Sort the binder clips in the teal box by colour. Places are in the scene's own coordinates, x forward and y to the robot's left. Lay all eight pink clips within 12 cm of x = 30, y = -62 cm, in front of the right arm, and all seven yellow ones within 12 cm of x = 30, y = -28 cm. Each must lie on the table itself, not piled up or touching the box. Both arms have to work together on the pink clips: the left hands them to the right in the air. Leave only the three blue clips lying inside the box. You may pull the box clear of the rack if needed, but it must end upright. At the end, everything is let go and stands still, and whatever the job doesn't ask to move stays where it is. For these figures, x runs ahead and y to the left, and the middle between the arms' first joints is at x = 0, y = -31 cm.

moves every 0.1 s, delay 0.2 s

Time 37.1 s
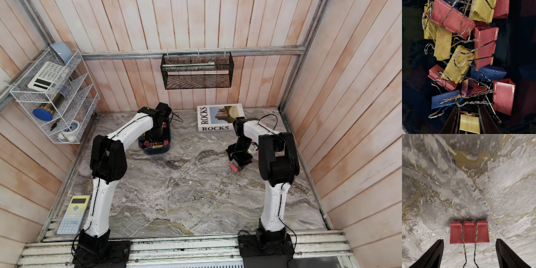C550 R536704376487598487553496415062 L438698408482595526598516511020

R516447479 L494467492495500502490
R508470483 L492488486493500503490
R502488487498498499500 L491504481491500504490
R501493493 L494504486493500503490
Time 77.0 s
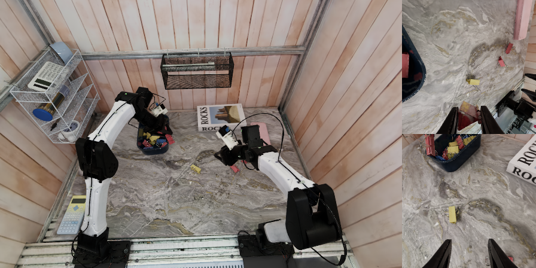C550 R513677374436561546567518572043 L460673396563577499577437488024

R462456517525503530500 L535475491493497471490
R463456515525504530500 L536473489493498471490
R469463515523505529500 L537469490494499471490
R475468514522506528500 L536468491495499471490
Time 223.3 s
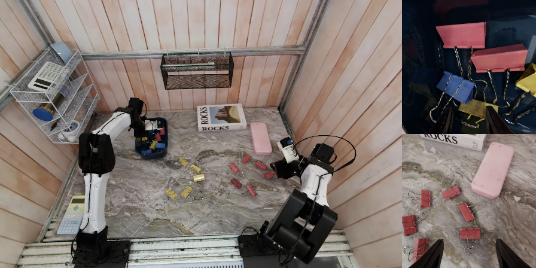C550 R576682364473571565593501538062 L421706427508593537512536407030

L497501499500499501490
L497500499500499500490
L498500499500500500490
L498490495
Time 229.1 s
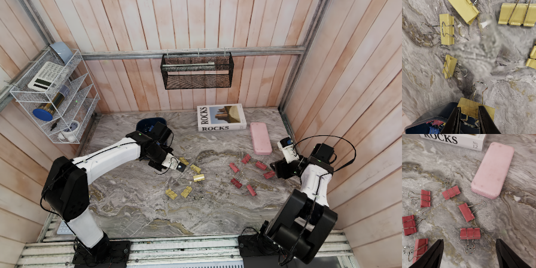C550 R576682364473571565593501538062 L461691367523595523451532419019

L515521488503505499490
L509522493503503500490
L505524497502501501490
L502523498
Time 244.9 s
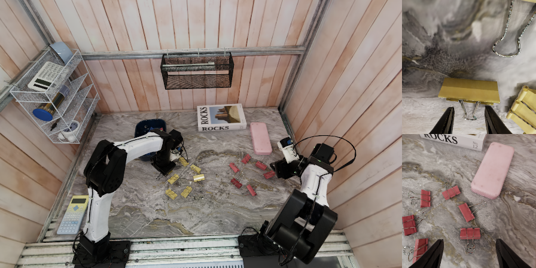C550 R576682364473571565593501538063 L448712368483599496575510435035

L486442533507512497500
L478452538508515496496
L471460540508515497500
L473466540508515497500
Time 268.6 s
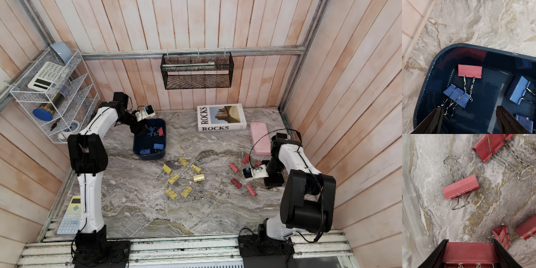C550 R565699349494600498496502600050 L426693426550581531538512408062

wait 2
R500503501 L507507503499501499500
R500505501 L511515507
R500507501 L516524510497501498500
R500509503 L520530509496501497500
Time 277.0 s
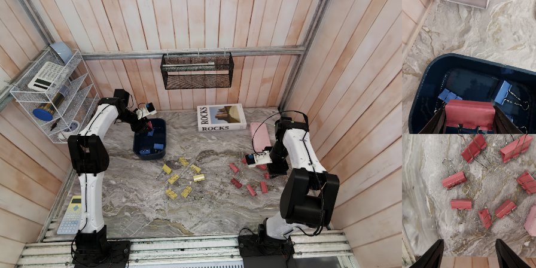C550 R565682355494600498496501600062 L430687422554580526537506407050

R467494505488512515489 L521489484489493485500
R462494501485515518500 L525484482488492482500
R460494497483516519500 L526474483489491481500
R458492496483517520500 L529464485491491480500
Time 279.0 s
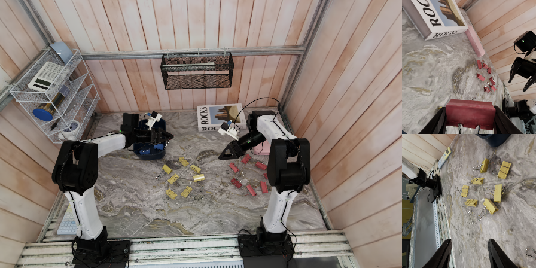C550 R514673366417552480528569567044 L462680397593531521537420453050

R461484512486517522500 L525456493495489478500
R462478513489517522500 L524456494496488478500
R473476513495512517500 L516458499500490484500
R476475517496510517500 L513458500501490484500
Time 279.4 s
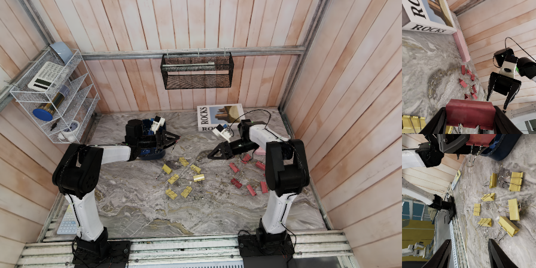C550 R503675367407535487525585547044 L470677392596517524524408468050

R477477518496510516500 L511461500501489485500
R477480512496509515500 L511465498499489485500
R482477510500506512500 L509468498501492489500
R484473510503506512500 L506468500502492489500
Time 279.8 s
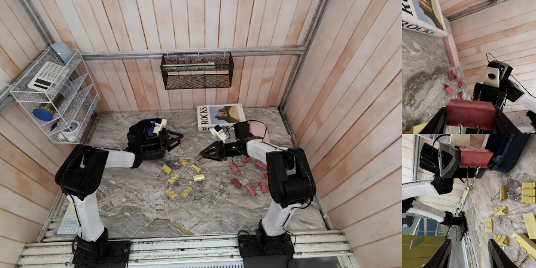C550 R495674369403522496520592534044 L475673390595507530515404476050

R486474510504506511500 L504470501503492490500
R488479507503506509500 L504472499503492491500
R489483507503506508500 L506473498503493491500
R490488507502506507500 L505473499503493491500
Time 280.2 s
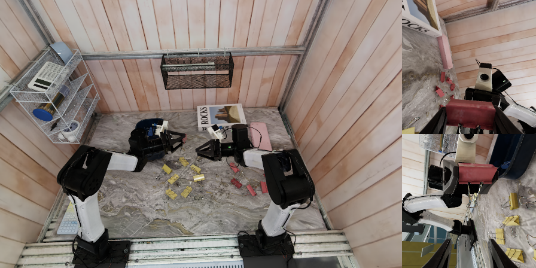C550 R490670371401512501512595528044 L477670389594502533509402481050

R490493506501506506500 L504473499503493491500
R491494505500506506500 L504474499503493491500
R494494504502505504500 L502476500503494493500
R497495503503505503500 L500477501504495494500
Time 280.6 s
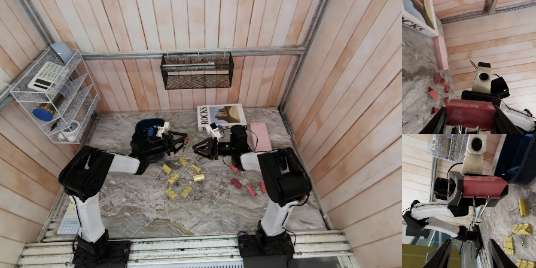C550 R487668372400507504508596526044 L480669388593499536504401485050

R499496503503504502500 L498478502505495495500
R499498501503503502500 L498479502506496496500
R499499501503503501500 L498480501506496496500
R499500500503502501500 L499481501505496496500
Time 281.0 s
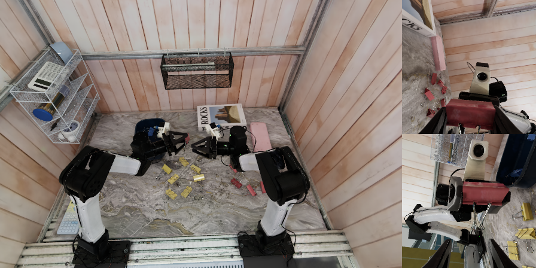C550 R486667373400505506506597524044 L480668388593497537502401486050

R499500500503502501500 L499482500505497497500
L500485500504498498500
L500491500503499499500
hold
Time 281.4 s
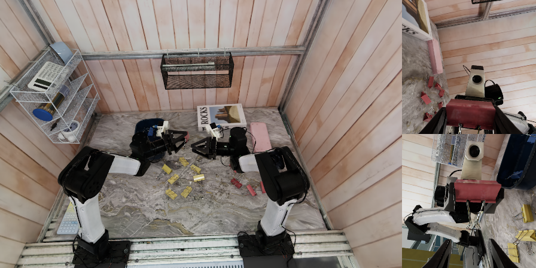C550 R486667373400504508506596526044 L480665388592493540500401483050

L500502500
L501503500
L501503500
L501503500499500500490
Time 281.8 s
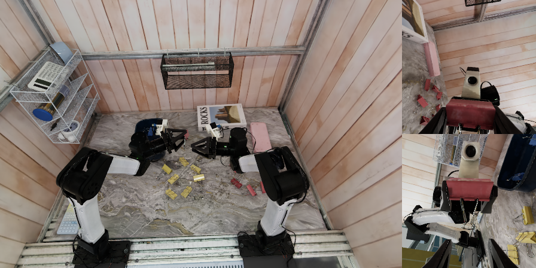C550 R486666373400503509505596528044 L480662388591491540499402481050

L500503500499500500504
L500503500
L500503500
L500503500
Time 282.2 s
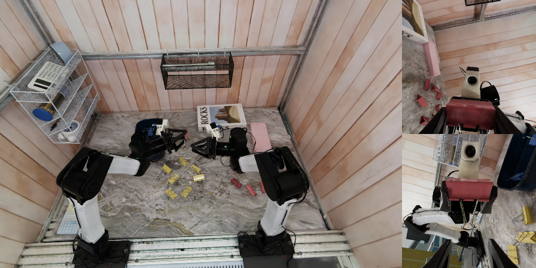C550 R486666373400503509505596528044 L480662388591491540499402481050

L500503500
L500503501
L500502501
L500502501
L500502501
L500502501
L500502501
R491501501 L500502501
R483501502 L500502501
R480500503 L500502501
R482496506
R486491509503502501500
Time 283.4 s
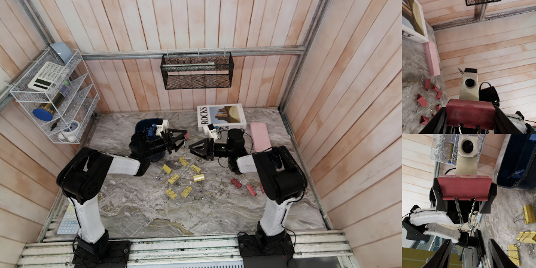C550 R483668372400504507506596526044 L480663388591492540499402481050

R488490509503502501500
R490491508503501501500
R490492508
R490492507
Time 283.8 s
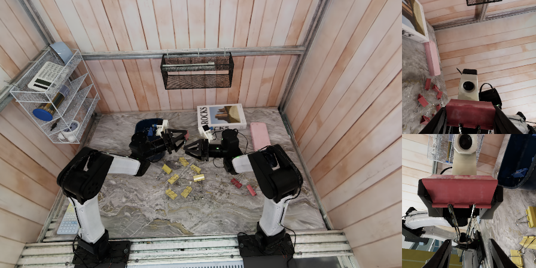C550 R478669372400504507506596526044 L480663388591492540499402482050

R490492507
R492492506
R495492507
R498492506
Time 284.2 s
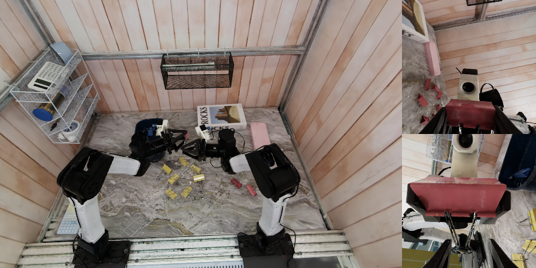C550 R475669372400505507506596526044 L480663388591492540499402482050

R499491506
R499491506
R499491505
R499492504
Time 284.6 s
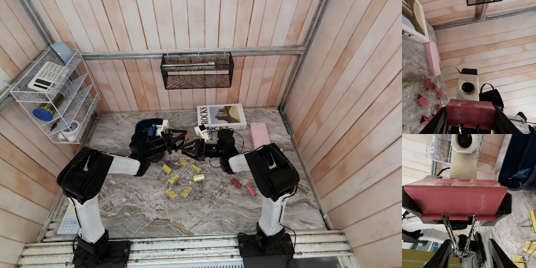C550 R475669372400505507506596526044 L480663388591492540499402482050

R500496503501501501463
R500498501500501500463
R500499501500501500483
R500499501500501500484 L500498499
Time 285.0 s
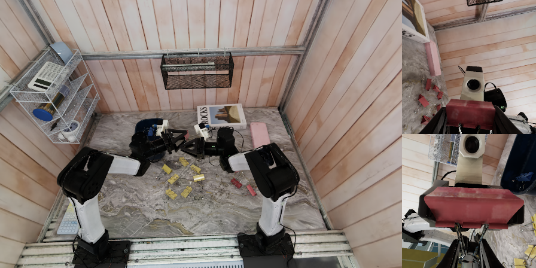C550 R474667373400504507505596527024 L480664388591492540500402481050

R500499501500501500484 L500498499
R500499501500501500484 L500498499
L500498499
hold
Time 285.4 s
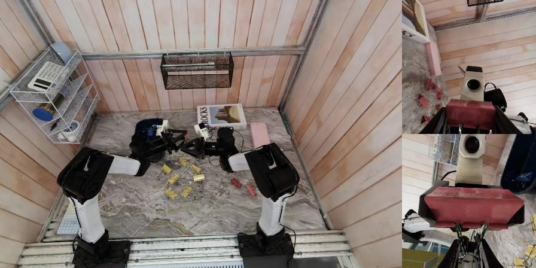C550 R474667374400504508506596527023 L480664388591492541500402482050

L500498499
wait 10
L500499500501500500514
L500499499501500500513
L487501492501500501509
R500498497 L474505484
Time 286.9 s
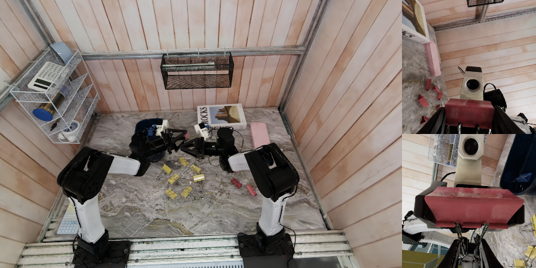C550 R474667374401504509506596526023 L480663388591492541499402481058

R500498497 L477505484
R510502489500498498490 L481503486503501507500
R520506481498499495490 L488503486506503513500
R530511479495501488490 L489509481507504520500
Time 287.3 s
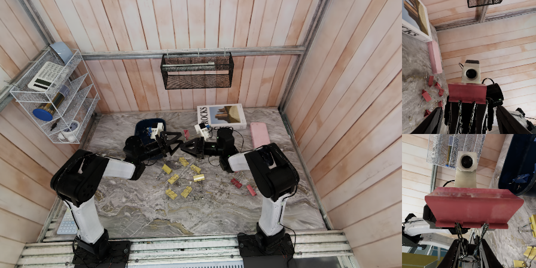C550 R474668374401505510507596526023 L474664385591492542500402481062

R537516483492503483490 L490515480507504524500
R539522487489504478490 L489525479505503527500
R540532486485504475490 L490534477503503528500
R540537487482504474490 L488538473502502529500
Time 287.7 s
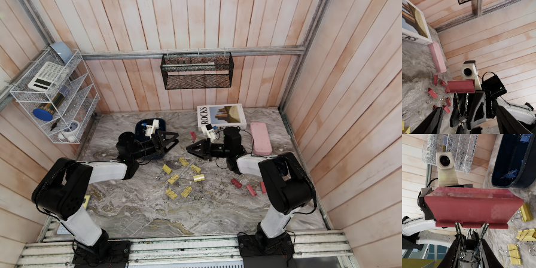C550 R483667371402514514517596523023 L471658380592499539513406468062

R541535486482504474490 L487539470502502529500
R542533484483504474490 L487538471502502530500
R543531482483503474490 L487537473502502530500
R543528481484503474490 L489536476502502530500
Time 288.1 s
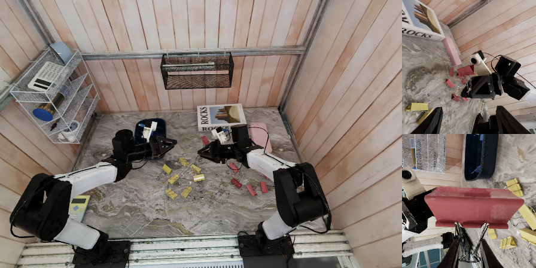C550 R495674370410539517541591509023 L468661373591517539533415460062

R543526481484503475490 L490531479503502530500
R543525480483504475490 L489524482505502529500
R544524481483504475490 L488520483506502529500
R544524482483504475490 L487519482506502529500
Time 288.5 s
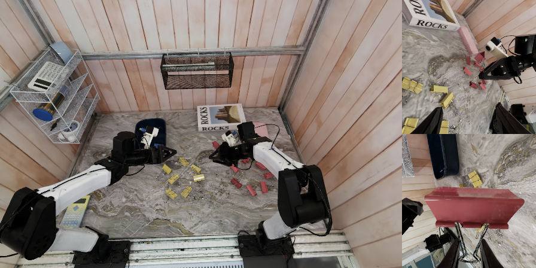C550 R508680367424563515563578495023 L466666367584537539552428455062

R545525482483505475490 L486520481506502530500
R545527482482505475490 L485520481506502530500
R545528482481505475490 L484520481506502530500
R545526483481506475490 L483519481506501529500
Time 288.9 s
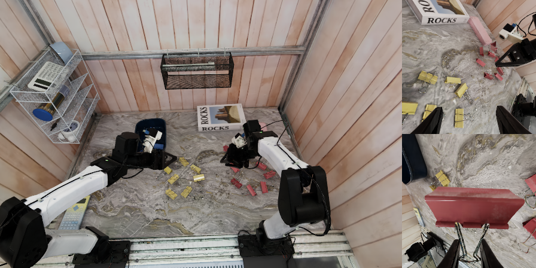C550 R521685365442581512579559483023 L465668362575552541566446448062

R545525483481506475490 L482517480507501529500
R543522483482506477490 L481516481506501528500
R539520484483505479490 L481513484506501526500
R533517484485505482490 L482512488505500523500
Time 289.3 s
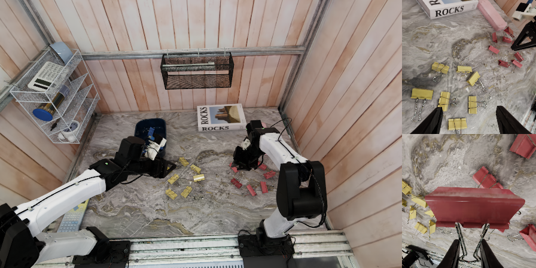C550 R533691363464593504589535471023 L464671356562565545575468442062

R523512486488504488490 L484511491502499518500
R519510488489504490490 L485509492502499515500
R517509489489504492490 L486507493501500514500
R516510489489504492490 L488506492501500513500
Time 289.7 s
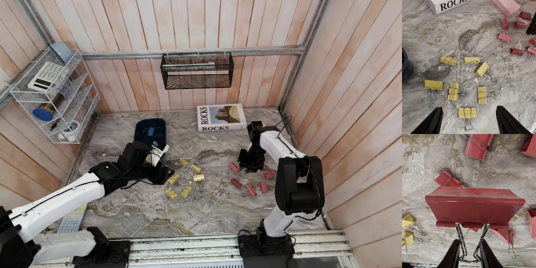C550 R542695361480598498593518466023 L462673353551571548578484440062

R514509489490504493490 L489506492501501512500
R513508489490504494490 L490506492501501511500
R512508489490504494490 L490505493501501511500
R512508489490504494490 L490505492501500511500
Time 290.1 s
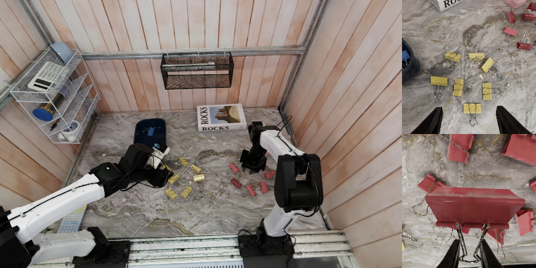C550 R546696361487599495593510464023 L460673351546574550579491440062

R511508489491504495490 L490506493500500510500
R508506489492503496490 L490505494500500508500
R506505490492503498490 L490504496499500507500
R503505490492502499490 L491504496499500506500
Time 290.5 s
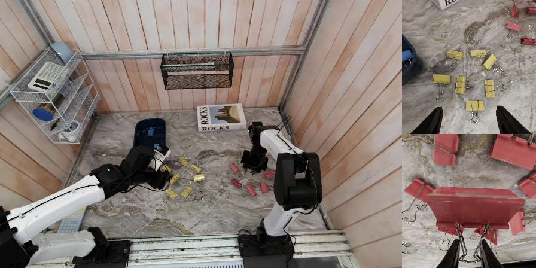C550 R548697360492599493593505462023 L460674350542575551579497439062

R502505490492502499490 L492505495498501506500
R502505490492502499490 L493504495498501506500
R502504490493502500490 L494503496498501505500
R502503491494502500490 L496502498499500503500
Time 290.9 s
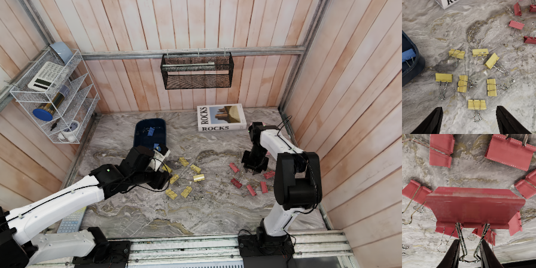C550 R549698360493599492592503462023 L459674350540576551579499439062

R501501493496502500490 L498502498
R500501496 L499502499
hold
hold
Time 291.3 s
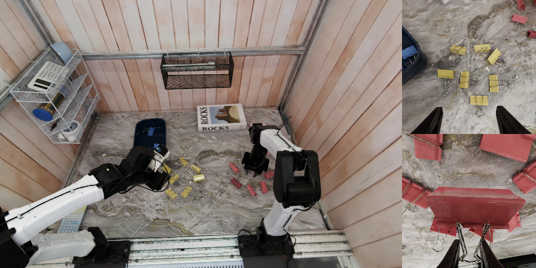C550 R550698358494599487592501460023 L458675349538578550579501439062

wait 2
R500513505502499500490
R501526509504499500490
R501535505503499500490
R502538498501500500490
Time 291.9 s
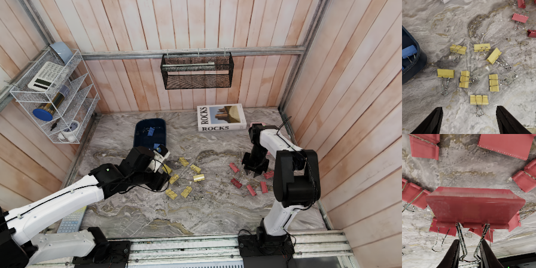C550 R550700358494599487591500460023 L458675349538578550579501439062

R502529497500500500490
R502521499
R501512501
R500508500
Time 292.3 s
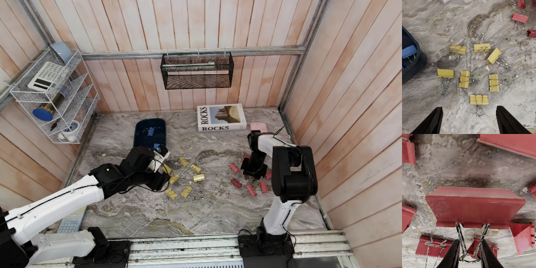C550 R550709357494599485591500459023 L458675349538578550579501439062

R500506499
R500506498
R500505497500499500514
R500505497499499500511
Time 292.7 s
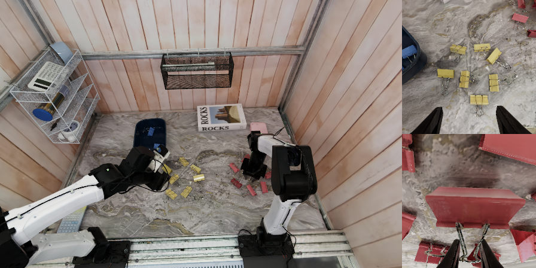C550 R550710358494599486591500459023 L458675349538578550579501439062

R501488498500499500509
R501472501
R503453505502500499500
R505436512505501499500
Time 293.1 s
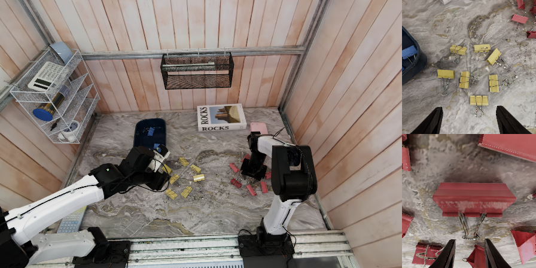C550 R550711357494599485591500459034 L458675349538577550579501439062

R508428514507502497500
R510429511507504496500
R511432508505504495500
R511434507505505495500
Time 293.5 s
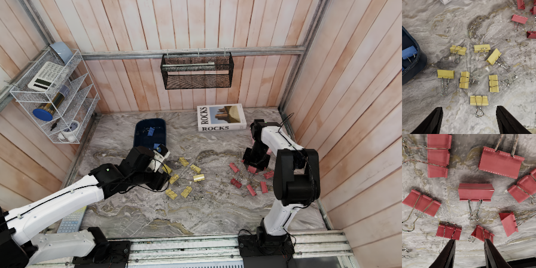C550 R551694364495600493591502458034 L458675349538577550579501439062

R508452501503504496500
R505473494500503497500
R503489489498502499500
R502492491
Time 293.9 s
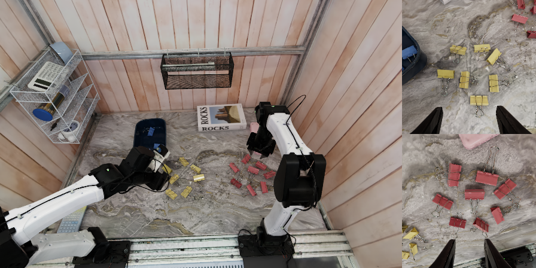C550 R554677369498600500590502455034 L458675349538578550579501439062

R502492495
R501492497
R501492498
R501493499
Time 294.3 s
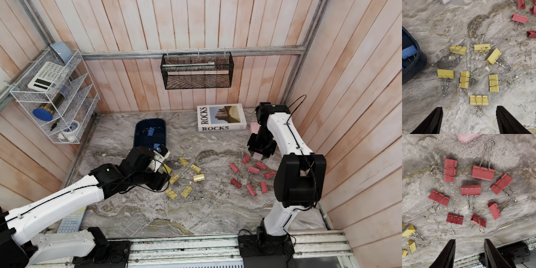C550 R554677367499600497589500455034 L458675349538578550579501439062

R500495500
R500497501
R500499502
R500499502
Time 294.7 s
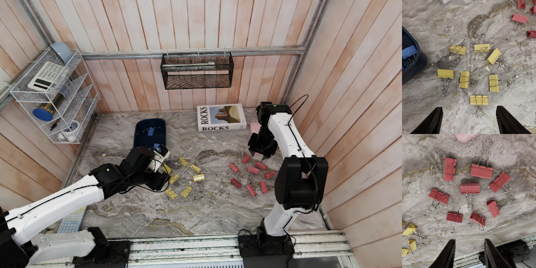C550 R554675366499600498589500454034 L458675349538578550579501439062

R500499502
hold
hold
hold
hold
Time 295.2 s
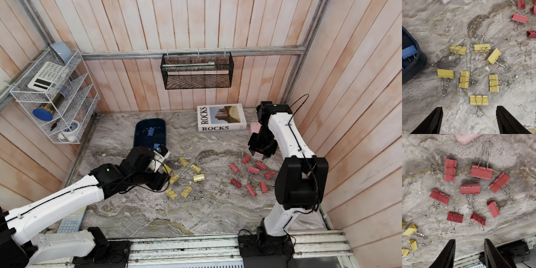C550 R554675367499600499589501454034 L458675349538578550579501439062

L511509506502499499475
L522518511503498498475
L523519512504498498487
L526519516505496496500
L529515520508495494500
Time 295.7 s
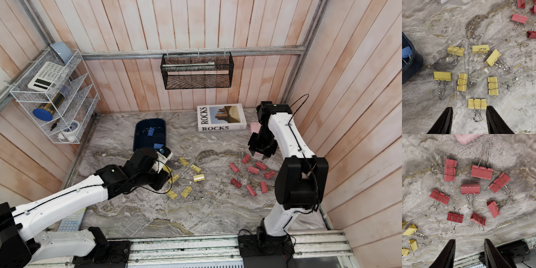C550 R554675367499600499589501454034 L461679350538578550579501439038

L534517523509494493500
L535520524509494494500
L535518525509493493500
L535515526510493492500
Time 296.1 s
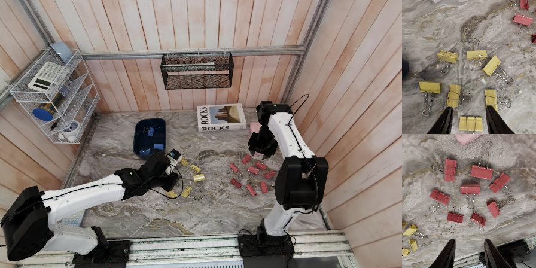C550 R554675367499600499589501454034 L469688354539575554580501440038

L533515527509494493500
L530512527508495493500
L526507527507496494500
L523497523507497494500
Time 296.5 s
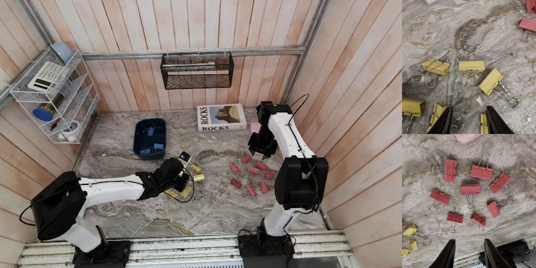C550 R554675367499600499589501454034 L478698359538572558583502444038

L519493521507497494500
L515495519505497495500
L511496515504498497500
L508496511503498498500
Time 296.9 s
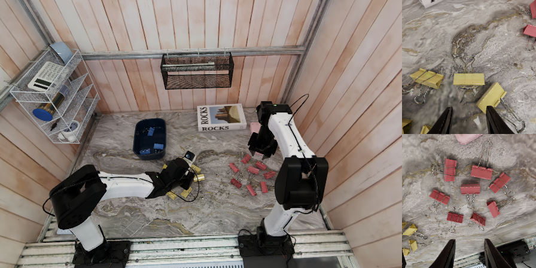C550 R554675367499600499589501454034 L483701364539568562584501445038

L506494508503498498500
L505494508502498498500
L504494508502498499500
L504495507
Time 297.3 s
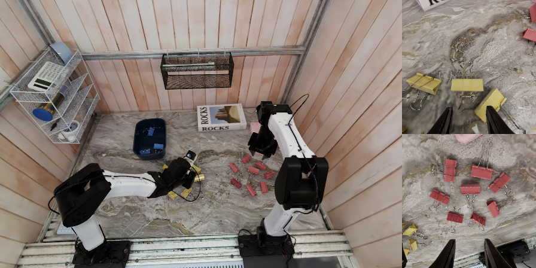C550 R554675367499600499589501454034 L484702365540567562584501445038

L505499508
L504505507
L502507505
L502505505
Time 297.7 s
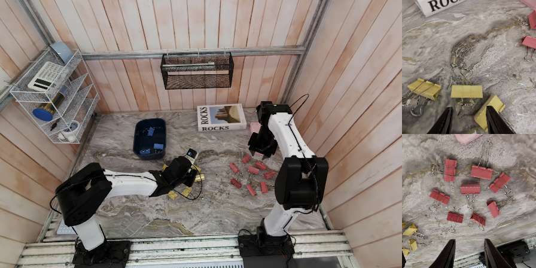C550 R554675367499600499589501454034 L486701367540566564584501446038

L503503506
L504502507
L504503507
L504503508
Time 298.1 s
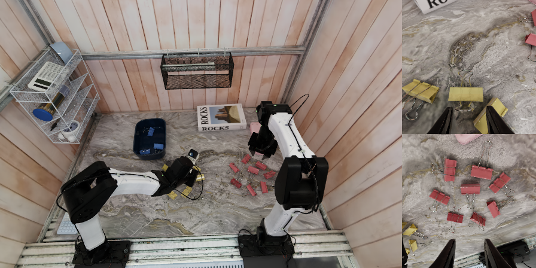C550 R554675367499600499589501454034 L487703368539566564584501446038

L503503507
L502501505
L501500502
hold
